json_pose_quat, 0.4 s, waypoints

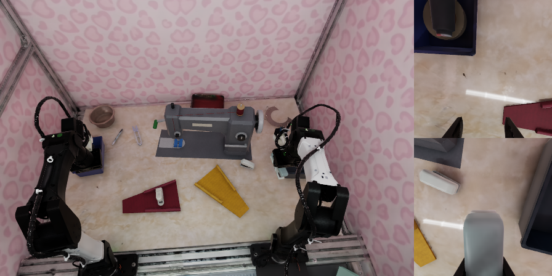R 300 -347 131, 17 14 -98, 12 -99 -12, 28. L 319 352 165, 18 3 -98, 18 -98 0, 40. Camera -137 -36 998, 55 -4 -83, -7 -100 0
{"right": {"position": [0.300, -0.347, 0.131], "rotation": [0.063, -0.992, -0.054, -0.090], "gripper": 0.028}, "left": {"position": [0.319, 0.352, 0.165], "rotation": [0.007, -0.992, -0.089, -0.092], "gripper": 0.040}}

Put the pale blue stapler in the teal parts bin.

{"right": {"position": [0.365, -0.426, 0.124], "rotation": [0.076, -0.992, 0.035, -0.094], "gripper": 0.000}}
